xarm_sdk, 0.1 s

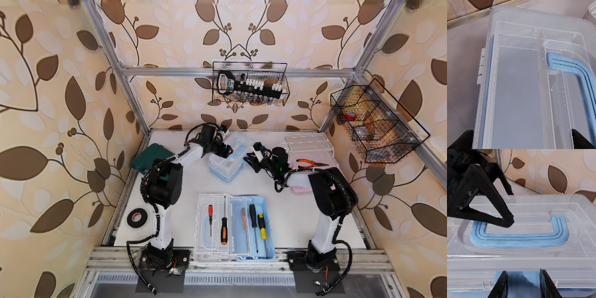R 443 -55 124, 59 76 -28, 79 -62 -1, 25. L 498 60 122, 48 -55 -68, -60 -77 20, 79. Camera -130 60 882, 64 1 -77, 1 -100 0
right.set_servo_cartesian([442.7, -54.9, 124.1, -177.0, -73.9, 49.0])
right.set_gripper_position(224)
left.set_servo_cartesian([498.2, 59.7, 122.2, 163.4, -44.7, -26.0])
left.set_gripper_position(723)

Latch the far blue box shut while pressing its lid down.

right.set_servo_cartesian([444.8, -51.2, 115.9, -177.5, -74.2, 49.4])
right.set_gripper_position(216)
left.set_servo_cartesian([487.9, 64.3, 94.4, 163.8, -40.3, -27.3])
left.set_gripper_position(582)
